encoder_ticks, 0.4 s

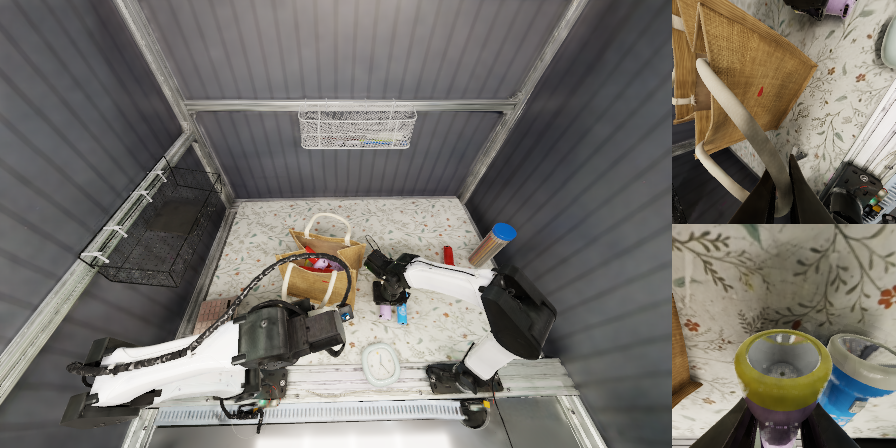R joints 41 99 59 -48 0 46, 220 -109 33, 2 2 -100, -7 -100 -2, 35. L joints -78 63 63 -76 -32 4, 130 129 214, 56 -9 -82, -81 -25 -53, 10. Camera -51 61 796, 63 -1 -78, -2 -100 0
2511,3179,2718,1505,2053,2567,35,1161,2761,2769,1183,1682,2091,10

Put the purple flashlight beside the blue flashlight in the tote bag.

2534,2997,2734,1517,2057,2438,0,1161,2761,2769,1190,1676,2094,0
